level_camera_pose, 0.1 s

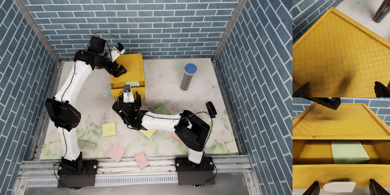R -86 798 480, -7 32 94, 100 -4 9, 69. L -143 724 610, 52 75 41, 66 -4 -75, 92. Camera 986, 0 87 50, 100 0 0
R478700370493532594600496509069 L464681403552575541566496425092

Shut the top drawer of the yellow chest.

R476699377489532594599498512070 L466678408554569548568498427093
